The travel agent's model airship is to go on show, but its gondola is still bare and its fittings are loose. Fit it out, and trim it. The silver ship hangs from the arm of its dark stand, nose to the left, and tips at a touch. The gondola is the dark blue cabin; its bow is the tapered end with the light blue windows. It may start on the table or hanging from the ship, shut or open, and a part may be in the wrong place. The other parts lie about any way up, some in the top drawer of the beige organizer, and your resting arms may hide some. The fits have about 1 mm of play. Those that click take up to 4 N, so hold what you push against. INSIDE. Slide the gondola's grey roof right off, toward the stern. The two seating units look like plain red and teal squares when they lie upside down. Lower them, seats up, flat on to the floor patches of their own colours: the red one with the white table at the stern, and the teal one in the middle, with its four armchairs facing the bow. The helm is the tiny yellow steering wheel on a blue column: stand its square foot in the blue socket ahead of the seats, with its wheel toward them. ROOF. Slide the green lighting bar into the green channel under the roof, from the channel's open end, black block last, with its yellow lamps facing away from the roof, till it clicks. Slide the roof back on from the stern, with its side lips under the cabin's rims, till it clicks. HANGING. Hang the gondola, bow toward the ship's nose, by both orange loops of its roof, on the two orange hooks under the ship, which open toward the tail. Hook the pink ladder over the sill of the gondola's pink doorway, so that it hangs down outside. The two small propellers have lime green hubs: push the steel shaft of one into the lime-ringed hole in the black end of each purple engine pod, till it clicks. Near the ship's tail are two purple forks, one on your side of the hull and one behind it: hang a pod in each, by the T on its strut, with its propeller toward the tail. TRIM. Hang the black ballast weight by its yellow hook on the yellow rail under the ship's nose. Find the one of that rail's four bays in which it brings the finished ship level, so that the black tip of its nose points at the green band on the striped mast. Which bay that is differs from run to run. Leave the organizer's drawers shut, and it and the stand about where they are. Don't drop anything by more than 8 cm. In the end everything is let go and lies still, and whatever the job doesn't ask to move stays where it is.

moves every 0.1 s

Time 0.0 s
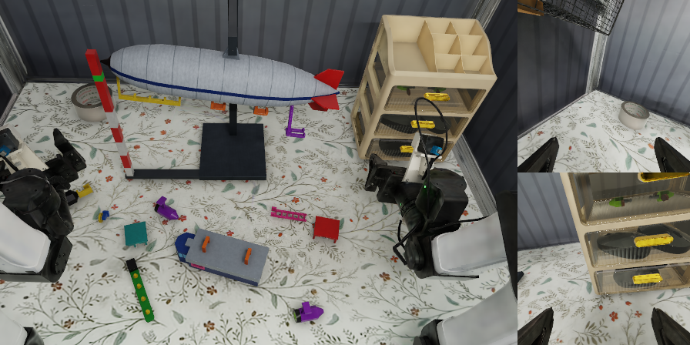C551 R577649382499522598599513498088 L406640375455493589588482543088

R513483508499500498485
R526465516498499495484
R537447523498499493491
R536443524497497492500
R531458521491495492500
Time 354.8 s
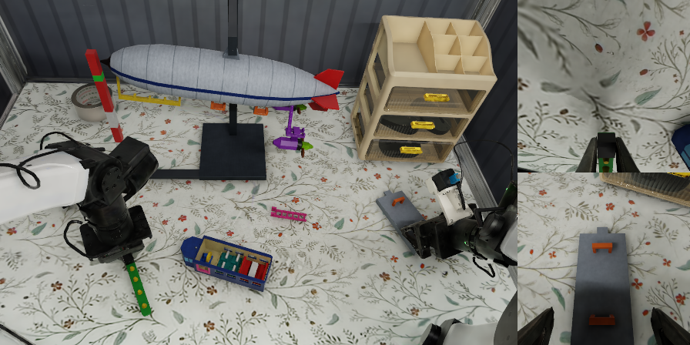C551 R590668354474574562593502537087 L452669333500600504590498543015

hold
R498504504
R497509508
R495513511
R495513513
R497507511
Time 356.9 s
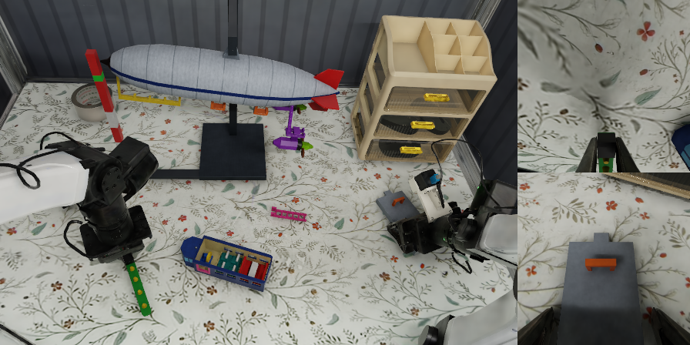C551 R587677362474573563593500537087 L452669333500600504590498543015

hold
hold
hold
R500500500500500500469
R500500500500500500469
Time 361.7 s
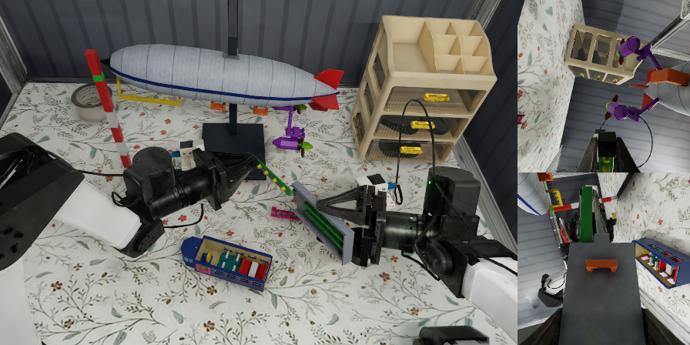C551 R530635335404517522512597478066 L506639368583501556490402516015

R496482500504499505490 L500495499
R498485501505499503490
R499488500506499502490
R499490499506499502490
R499490499506499501490
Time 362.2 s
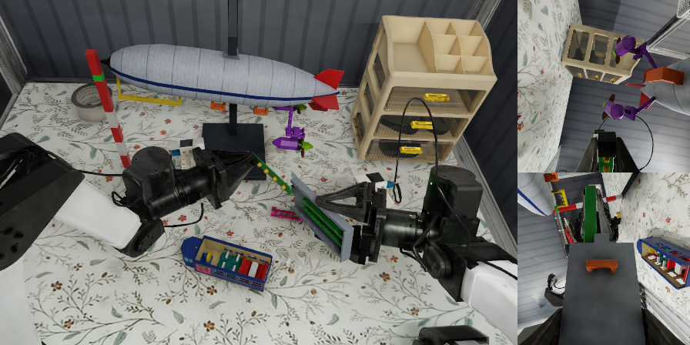C551 R529633336404515523509597477066 L506638368583500556489402515015

R499490499506498501490
R500491499505498501490
R500493500504499501490
R500494500504499500490
R500495501503500500490
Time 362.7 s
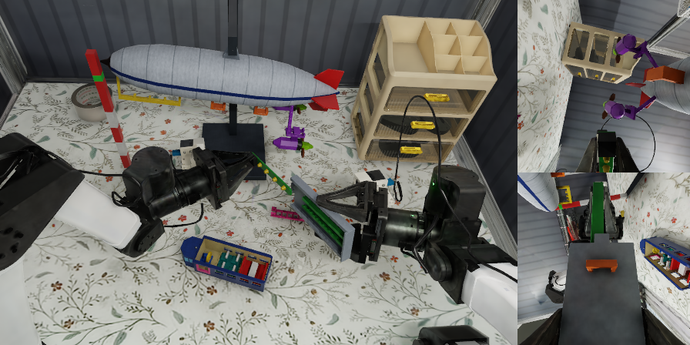C551 R529632335403513522509598481066 L506638368583500556489402515015

R500497501
R500497501
R500497501
R500498501
hold
hold
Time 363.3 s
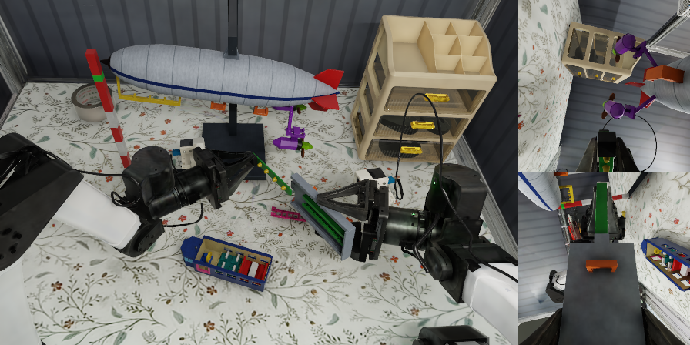C551 R529631335403513522509598482066 L506638368583500556489402515015

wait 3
L503500498
L506499497
L508498496
L509497496501500500490
L506497499
L506496501
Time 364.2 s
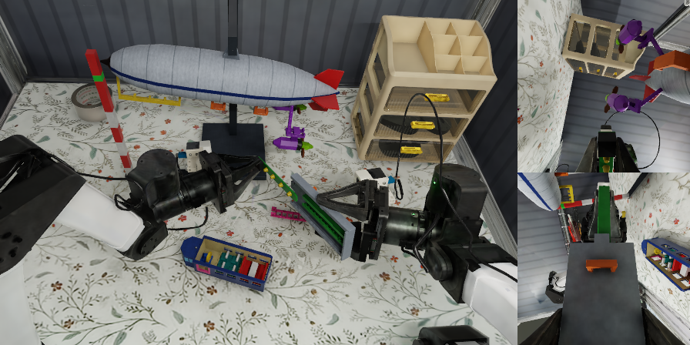C551 R529631335403513522509598482066 L509638366584500554490402515015

L506496501
L506496501501498500490
L503497502
L501497503
L500497504
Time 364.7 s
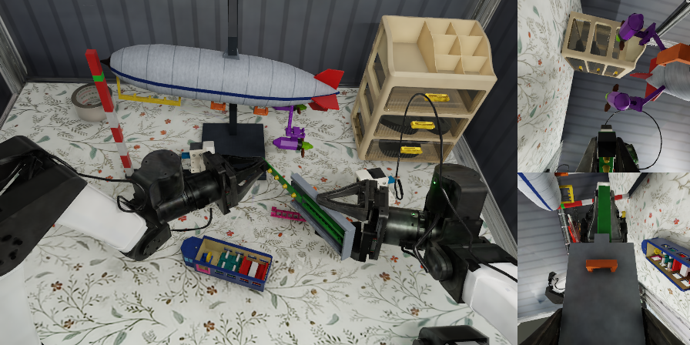C551 R529631335403513522509598482066 L511638365584500554491402515015

L500497503
L500497503
L500497502
L500498502
hold
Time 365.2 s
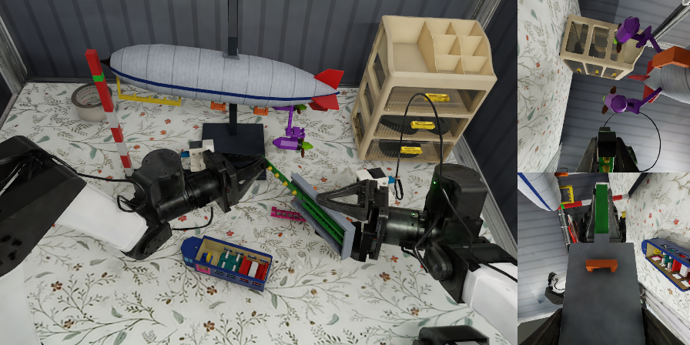C551 R529631336403513523509598482066 L511637366584500555490402514015

hold
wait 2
L501500499
L502500497
L503500496
L502500496
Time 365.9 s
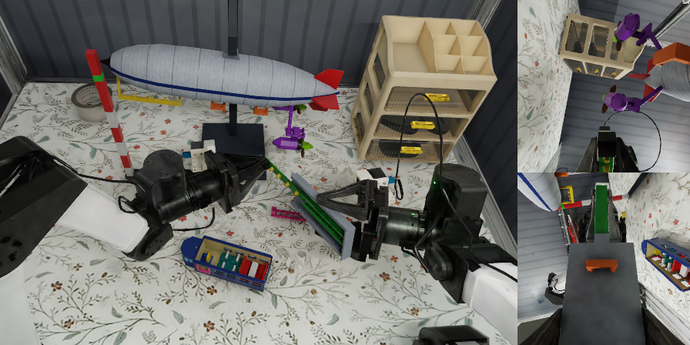C551 R529631336403513523509598482066 L511637365584500555490401514015

L501500497
L501500497
L501501496
L501501496
L502500495
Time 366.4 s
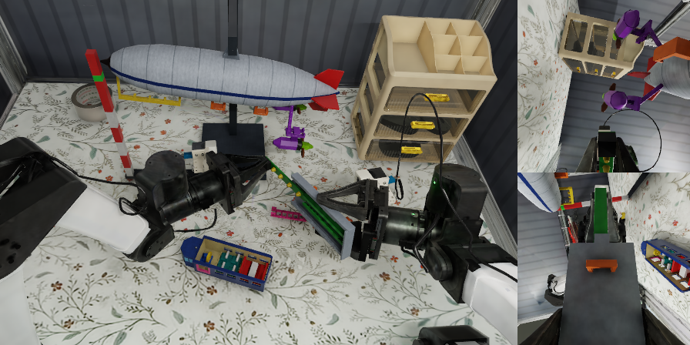C551 R529631336404513523509598483066 L512636365583500555490401514015

L502500494500501500490
L503500493
L503500492
L503500493
L500501495
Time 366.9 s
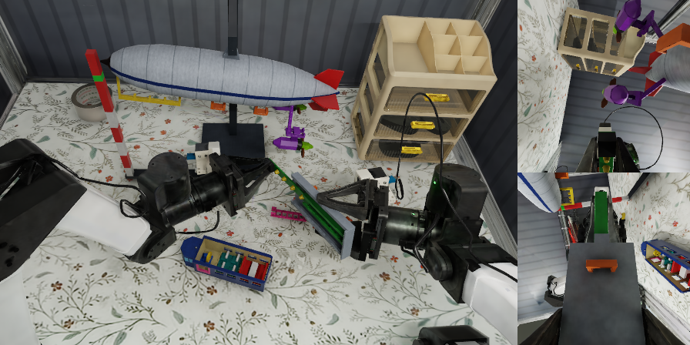C551 R529631336404513524509598483066 L514636363584499554491401514015

L498501498
L498501498
L498501498
L498501498
L498502498
L498502499
L498502499
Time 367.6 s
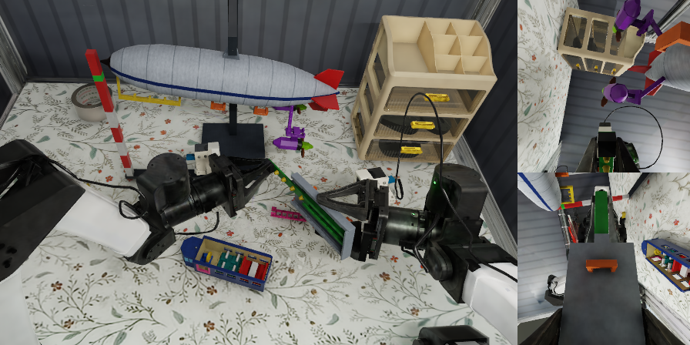C551 R529631336403513523509598483066 L513636363584499554491401514015

L499502500
hold
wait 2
L502499495
L505499491
L508498486
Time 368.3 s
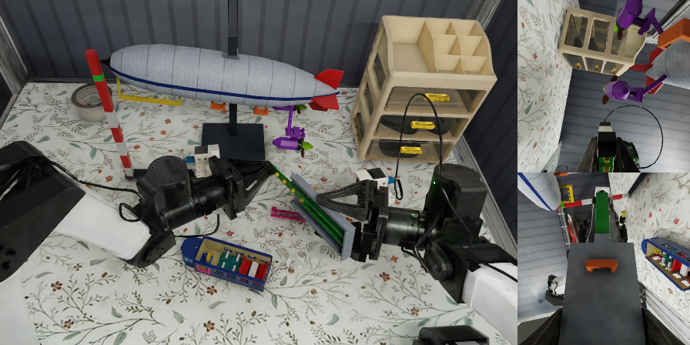C551 R529631335403513522509598482066 L513636362584500555490401514015

L509496485
L509496485
L508496486
L508497486
L508497486
